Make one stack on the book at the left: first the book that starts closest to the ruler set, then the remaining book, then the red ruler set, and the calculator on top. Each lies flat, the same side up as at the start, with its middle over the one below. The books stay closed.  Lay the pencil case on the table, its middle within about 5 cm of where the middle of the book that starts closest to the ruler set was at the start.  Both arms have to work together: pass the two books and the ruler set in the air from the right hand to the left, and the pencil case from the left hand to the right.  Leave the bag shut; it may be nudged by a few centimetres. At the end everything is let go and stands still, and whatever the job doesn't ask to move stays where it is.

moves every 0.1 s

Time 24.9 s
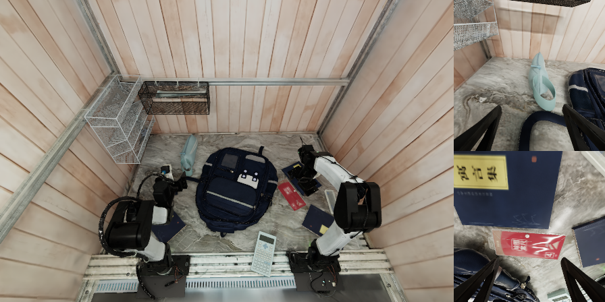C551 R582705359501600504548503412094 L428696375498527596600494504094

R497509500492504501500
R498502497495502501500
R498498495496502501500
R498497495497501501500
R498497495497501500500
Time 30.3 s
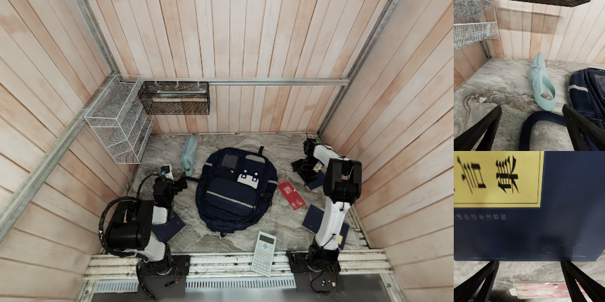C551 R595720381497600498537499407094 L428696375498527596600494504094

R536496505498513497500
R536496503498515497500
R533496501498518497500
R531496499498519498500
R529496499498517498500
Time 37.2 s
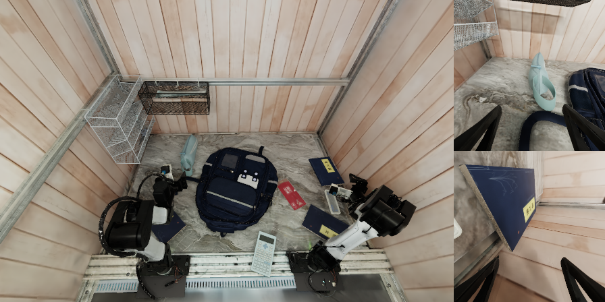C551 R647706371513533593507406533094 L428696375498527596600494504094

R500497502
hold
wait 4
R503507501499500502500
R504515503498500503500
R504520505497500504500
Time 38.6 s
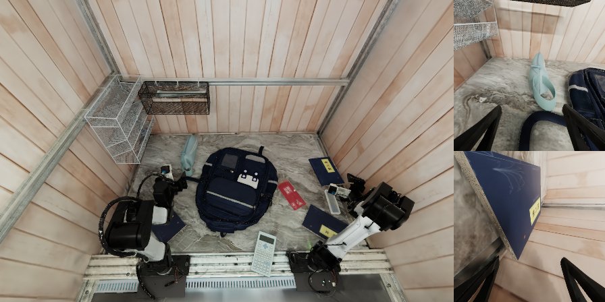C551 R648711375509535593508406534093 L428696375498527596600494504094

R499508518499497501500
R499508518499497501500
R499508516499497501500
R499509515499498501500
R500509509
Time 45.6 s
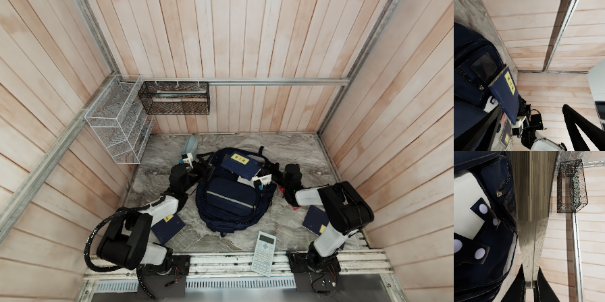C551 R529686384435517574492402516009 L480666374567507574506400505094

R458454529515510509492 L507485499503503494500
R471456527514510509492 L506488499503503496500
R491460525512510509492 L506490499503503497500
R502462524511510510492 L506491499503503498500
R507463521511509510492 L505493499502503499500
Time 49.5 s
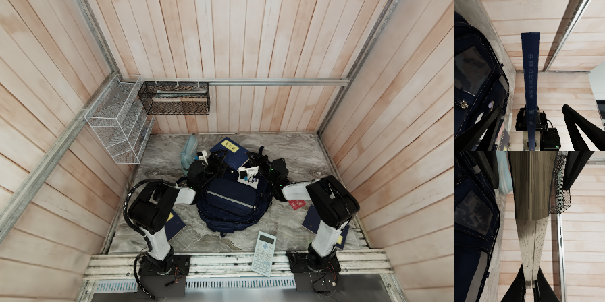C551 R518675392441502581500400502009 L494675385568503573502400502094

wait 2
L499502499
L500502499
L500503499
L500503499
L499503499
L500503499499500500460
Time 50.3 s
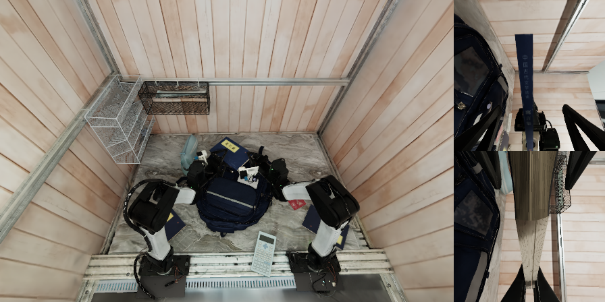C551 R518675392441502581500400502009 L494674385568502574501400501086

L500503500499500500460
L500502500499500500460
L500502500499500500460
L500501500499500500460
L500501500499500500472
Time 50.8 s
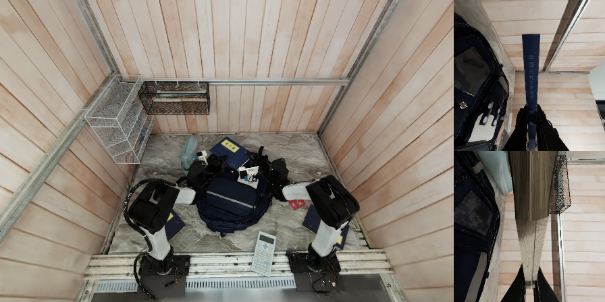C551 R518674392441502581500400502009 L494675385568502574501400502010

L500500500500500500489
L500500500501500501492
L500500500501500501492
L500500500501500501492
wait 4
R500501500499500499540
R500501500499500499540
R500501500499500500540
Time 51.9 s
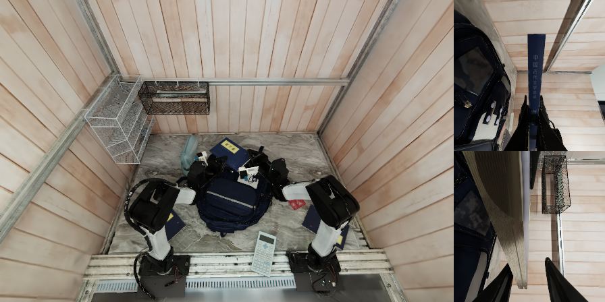C551 R518674391441502581500400502049 L494677385567504574503400503009

R500501500499500500540 L500495501
R511501492499500500540 L500492501
R523501485499500500522 L500492500
R537500476494503502505 L500492501
R546491473492507506500 L500492501
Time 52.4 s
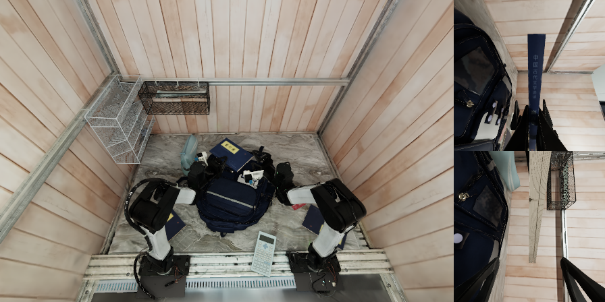C551 R526678387444507582499400507093 L494677385567505574504400503009

R549489471483513511500 L486489496500498503492
R550496472474518515500 L473487492499496508492
R550508475466522516500 L450483482497493516492
R552521477461525516500 L433481476496492522492
R551535479456527516500 L425487468493493525492
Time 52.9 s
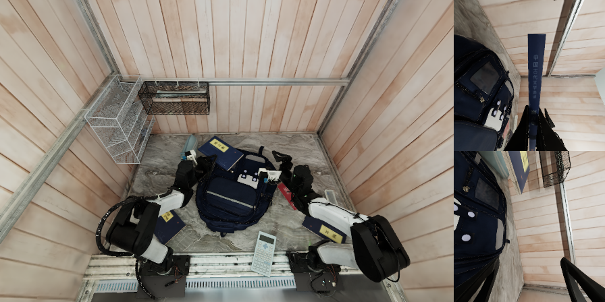C551 R545670377460520589519406529093 L479667380559511580514401503009

R549539479454528516500 L426500461489495527492
R545536480455528517500 L430517453483498526492
R543530479457529517500 L433528446479499525492
R540530478458529518500 L438532440477501523492
R537532476458529518500 L443528436477504521492
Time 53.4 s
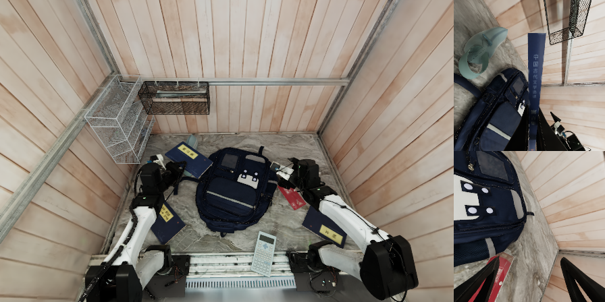C551 R562679372482557580549435558093 L446664365541534584540410517009

R532536476458528518500 L450524433477506519492
R528541476457528517500 L457522431477508517492
R523546476457527517500 L466529427473511515492
R518546475458527518500 L473535424470513512492
R512547476461526518500 L483545422467516505492
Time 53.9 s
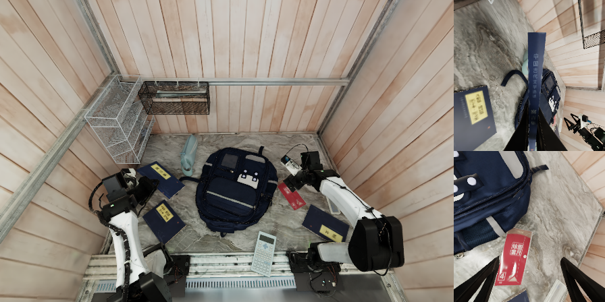C551 R574694368493586550578474557093 L420670343524564573560431541009

R508548477464525518500 L490553421466518497492
R502542481473518514500 L504559428474519483492
R498535485482512510500 L513557437483518472492
R495519489490507507500 L524544454496514469492
R496511491494504505500 L531529470506510469492
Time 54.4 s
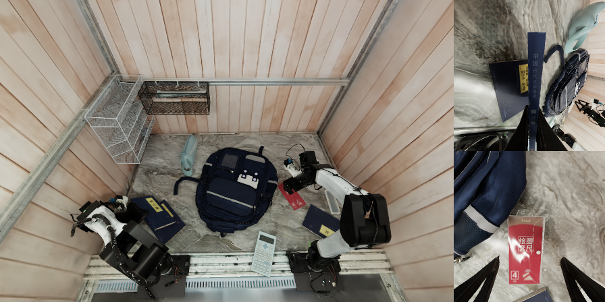C551 R576706364490595529589496545093 L410693322537579548557440556009

R497508492495503504500 L532506485510507477492
R497508491495502503500 L529491495509504482492
R498508491495502503500 L527487497506503485492
R498509490495501502500 L526488497503501485492
R498508491495501502500 L526488497502500484492
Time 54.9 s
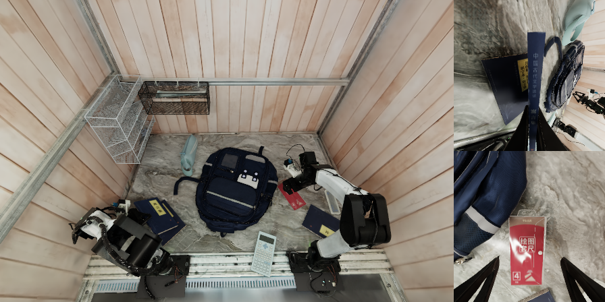C551 R575707364488595528590498543093 L412697319546573551557432546009

R499506493496501501500 L526489496501499484492
R499503495497500501500 L524489496500499484492
R500501496 L521489496499498485492
R500501497 L517491496498498487492
L514493495497498490492
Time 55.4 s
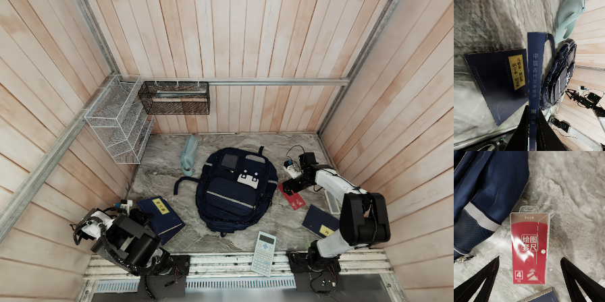C551 R575708362487596525590501543093 L416696319551567553551426544009

L512495495497499492492
L509497496497500494492
L506498497497500497492
L503499498
hold
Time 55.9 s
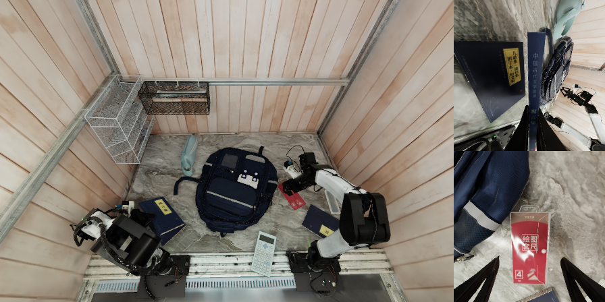C551 R575708362487596525590501543093 L418694318555565552546424546009

hold
hold
hold
hold
hold
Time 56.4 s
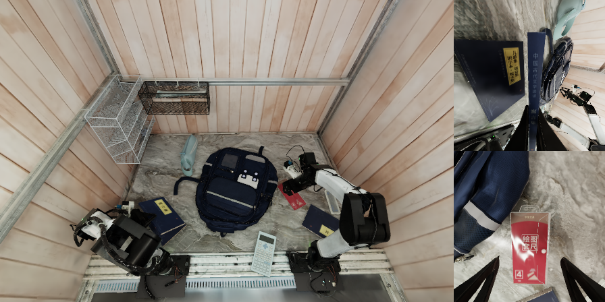C551 R575708362487596525590501543093 L418694318555565552546424547009

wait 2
L499501499
hold
R499508503 L499507501
R499516506500501500500 L500514504
R499520506 L501519504
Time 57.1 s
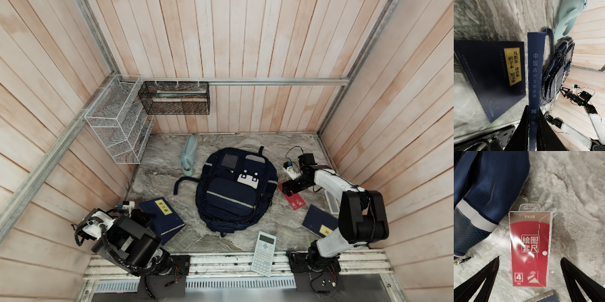C551 R575712362488597523590501543093 L419696319555566552547425547009

R500519507 L500523503500499500492
R500514508504501500500 L498517503
R500512509504501500500 L496511503
R500511508504501500500 L496506503
R500511508503502500500 L498504503
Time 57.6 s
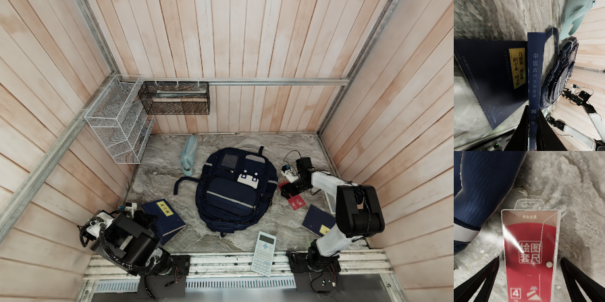C551 R575719362488597523590502543093 L419700319554566552547425547009

R500506507503502500500 L499504502
R500502507503501500500 L499503502
R500502504 L500503501
R500502502
R500502501
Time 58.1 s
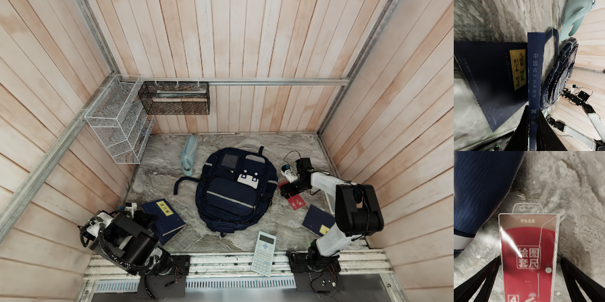C551 R575719364488596525590501543093 L418701319554566552546425547009

hold
hold
hold
hold
R501501498
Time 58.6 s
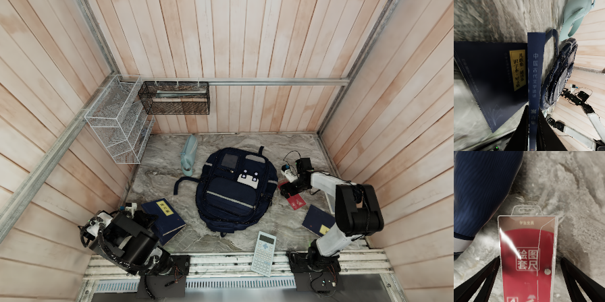C551 R575719364488596526591500542093 L418701320554565553546424547009

R500501498
R500501498
R500501498
R500502498499501500473 L499504498500501500540
R500502498499501500473 L498507497500501500540
R500502498499500500485 L498508497500500500540
R500502497499500500491 L497507498501500502540
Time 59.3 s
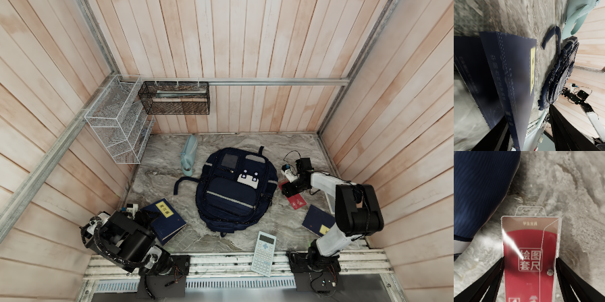C551 R575719364488596527591500542076 L419703319556565552544424547061

R500491497499500500491 L496507499501500503540
R500481497499500500491 L496507500501500503524
R499469486499507500490 L497507501501500502506
R499457476500513500490 L498507502
R493452460502517499490 L498506501
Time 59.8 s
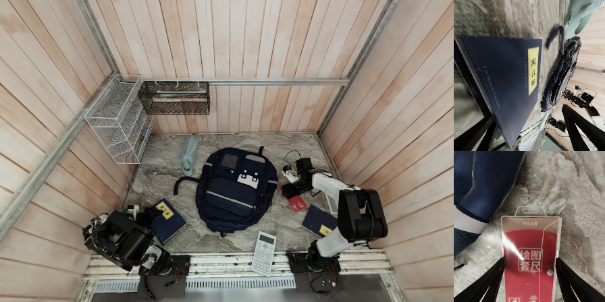C551 R574714358489597523593502536076 L419706319555565552545424547093

R490455447504520499490 L497505501
R486471434502519499490 L494502498
R485484430502518499490 L491500495
R485501434502517499490 L488499491
R486511439502516499490 L485498488
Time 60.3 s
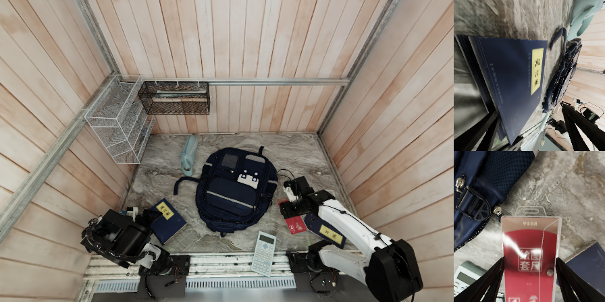C551 R566709329494597524597501523076 L417708318555564554544423547093

R491518456503516499490 L484497486500502502500
R494519472505515499490 L484497484500503503500
R497515491507514500490 L486487484499504503500
R497510504508511502490 L488477484499504502500
R495504515510509504490 L493468487499504501500
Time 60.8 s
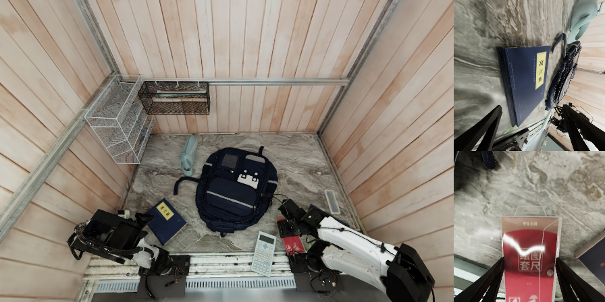C551 R564718315500598521599497515076 L411706314553566554546424547093

R497506515509505503490 L498464489499503499500
R498505514508504501490 L504472492499503498500
R499503514508503501490 L506480494
R500501509505502500490 L506489495
R500499506504501500490 L504492495
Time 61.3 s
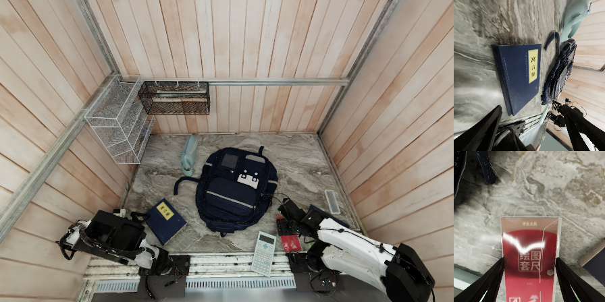C551 R563719317498596527600500510076 L410699312555565553546424546093

R501499506503501500490 L502493496
R501499505503500500490 L501493496
R501499505503500500490 L500494497
R500499505503500500490 L500496498
R500499505503500500490 L501498499
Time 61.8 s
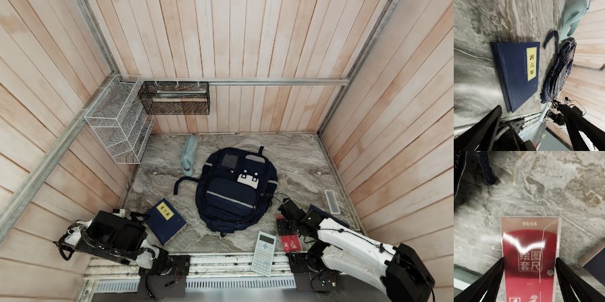C551 R563720317498596527600500510076 L410697311555565552546424546093

R500499505503500500490
R500499505503500500490
R500499505503500500490
R500499505503500500490
R501499505503500500515
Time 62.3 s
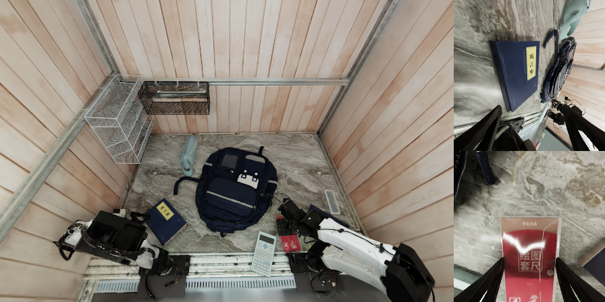C551 R563720317498596527600500510076 L411697311555565552546424546093

R501499505503500500515
R501500505503500499511
R501500503
R501487503
R501475503
R507461505499496498500
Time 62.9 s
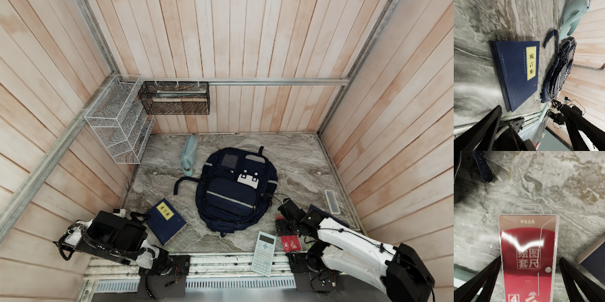C551 R564718317500597525600498509089 L411697311555565552546424546093

R510450509497491498500
R520441511496484498500
R529440506493477496500
R540446497491474495500
R545452491490472495500
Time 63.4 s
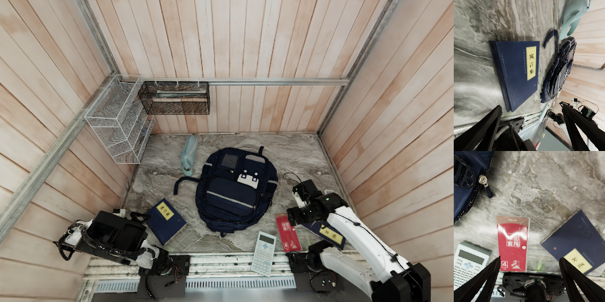C551 R575699321501599516598496517089 L411697311555565552546424546093

R549463485490472495500
R549469482491472496500
R550476482494473497500
R551481482495473498500
R555488482497473497500
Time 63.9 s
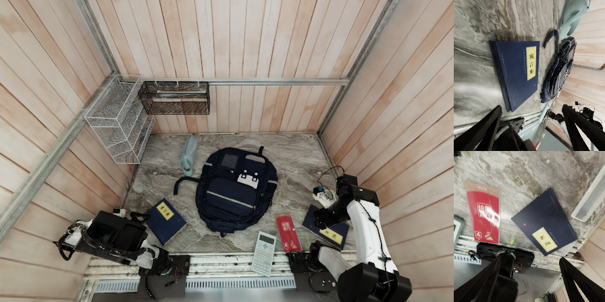C551 R598692314502600502595498531089 L411697311555565552546424546093

R559492483497472497500
R565502481497470495500
R571510481496468494500
R569522481493463490500
R565531482490460488500
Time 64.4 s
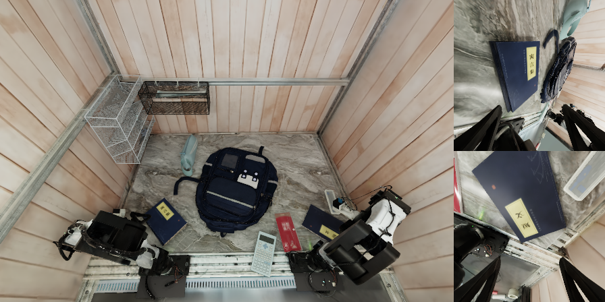C551 R620700304500600493586504551089 L410697311555565552546424546093

R546532488492466488500
R534528493494474490500
R525513498498484490500
R519501501499490491500
R515495501500494493500
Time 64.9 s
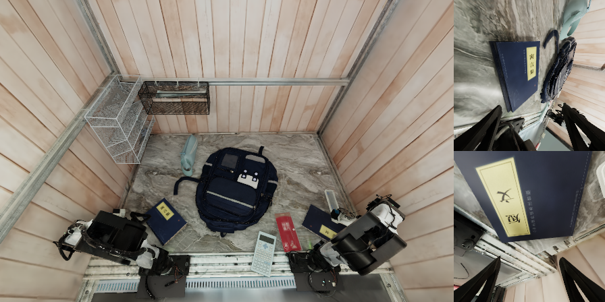C551 R628710302507599489572503570089 L410697311555565552546424546093

R511493499499495495500
R508494498499496496500
R507494498499497496500
R506494499499498497500
R505494499500499497500
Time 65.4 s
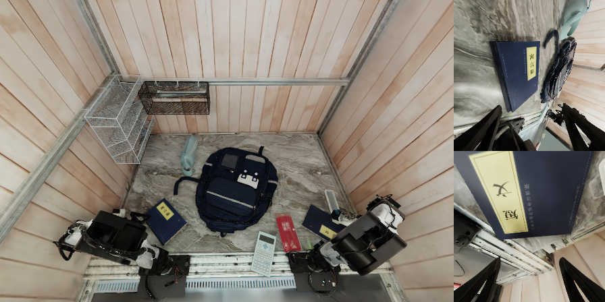C551 R629710302509599488569502572089 L410697311555565552546424546093

R504494500
R504495501
R503496502
R502498501
R501498501
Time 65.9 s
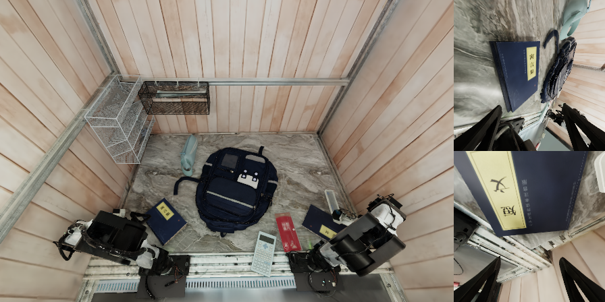C551 R630709302512599488569501572089 L410697311555565552546424546093

hold
hold
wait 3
R500511500
R500521500500499501500
R500527499
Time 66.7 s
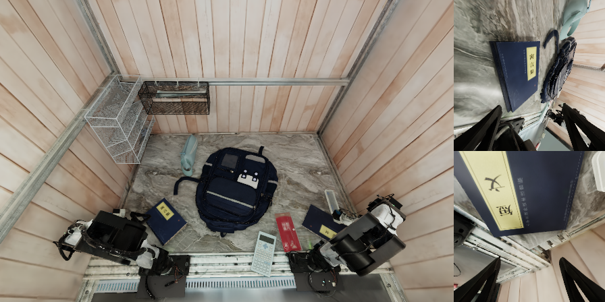C551 R631710302513599489569499572089 L410697311555565552546424546093

R498530498
R499525499
R500521501
R499520500
R497520500
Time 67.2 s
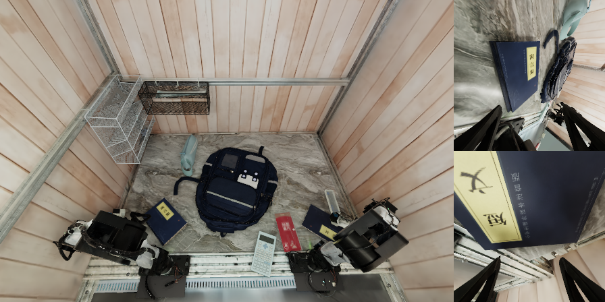C551 R631717302512599489569500573089 L410697311555565552546424546093

R496517499
R497513499
R496510499
R495509498
R494509498
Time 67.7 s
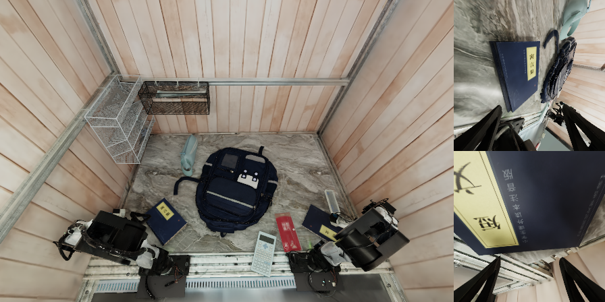C551 R632718302513599489569499573089 L410697311555565552546424546093

R494509498
R494508498
R497505499
R498503499
R497503499
R497503499
R497503498
R497503498
R497503498
R497503498
R497503498
R497503498
R497503498
R497500499
R497496499
R495496501
R494496503
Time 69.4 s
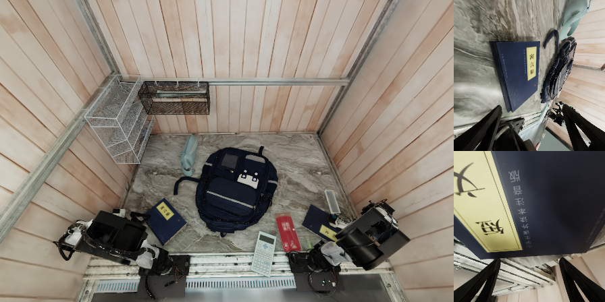C551 R631720302512599488568500573089 L410697311555565552546424546093

R487496506499500500500
R480496509
R472497511499504500500
R467497512500508500500
R466498512500513501500
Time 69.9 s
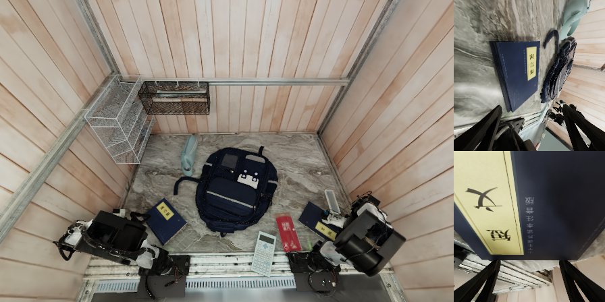C551 R625719306514598487565501576089 L410697311555565552546424546093

R468498512501516501500
R470499511501518501500
R471499512501519501500
R471499514501520501500
R472499515501521501500
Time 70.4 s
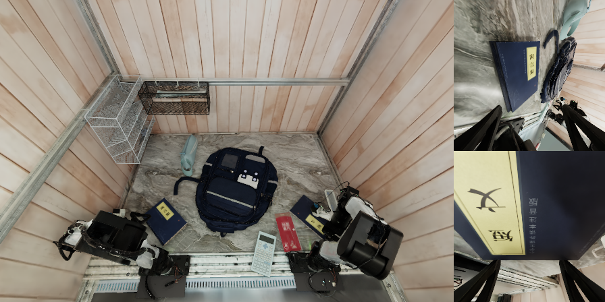C551 R614719312514598485574500567089 L410697311555565552546424546093

R474499517501522501500
R476497521502523501500
R476496525503523501500
R475496528504524502500
R477496529504523501500
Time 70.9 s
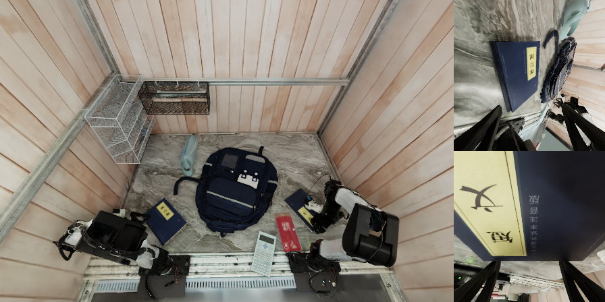C551 R605719318511597480586501551089 L410697311555565552546424546093

R480496528504522501500
R483496526504520501500
R485496525505518501500
R489496520505514501500
R493496516504510501500
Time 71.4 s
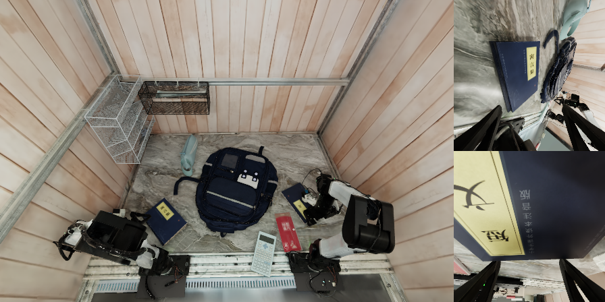C551 R600719323508597479593500536089 L410697311555565552546424546093

R496497512504507501500
R497497512504505501500
R497497512504504501500
R497497512504503501500
R497497510504502501500
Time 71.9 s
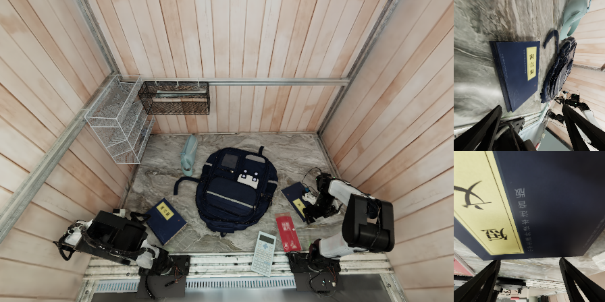C551 R599719325507598480595500532089 L410697311555565552546424546093

R498498507503502500500
R500499504
R500499503
R501499502
hold
